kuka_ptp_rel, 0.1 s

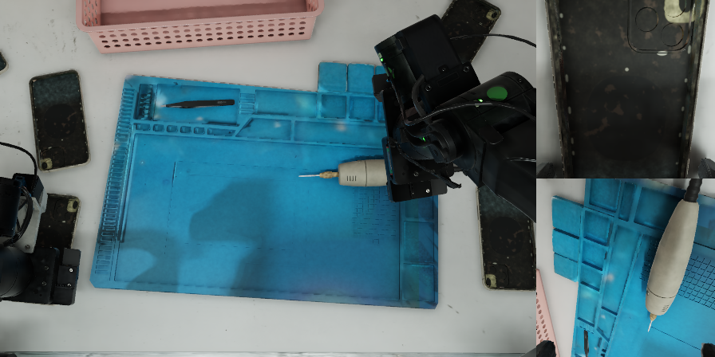R joints 27 86 64 -49 3 108, 295 -157 132, 33 10 -94, -93 -14 -34, 86. L joints -6 60 21 -41 0 0, 158 287 14, 19 -2 -98, -10 -100 0, 87. Camera -5 -6 859, 32 0 -95, 0 -100 0

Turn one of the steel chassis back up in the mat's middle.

R: PTP_REL {A1 0.06, A2 0.02, A3 0.00, A4 -0.02, A5 0.08, A6 -0.02}
R: GRIP(87.0)
L: PTP_REL {A1 0.04, A2 0.15, A3 0.06, A4 0.08, A5 0.00, A6 0.02}
L: GRIP(87.2)
